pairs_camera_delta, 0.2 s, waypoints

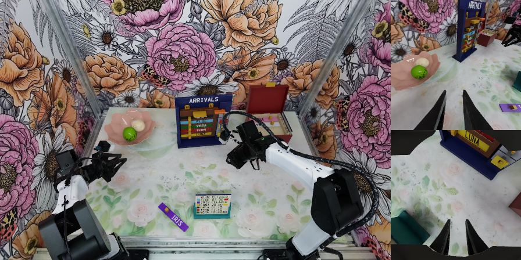R 148 122 899, -36 31 88, 71 -52 47, 28. L -287 111 831, 61 -30 73, 75 51 -41, 26. Camera 887, 2 -65 -76

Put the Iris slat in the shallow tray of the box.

R: position x=-91 y=-3 z=-10 rotation rx=+4.7 ry=-11.7 rz=-7.6 grip=+1 | L: position x=+0 y=+0 z=+0 grip=+1
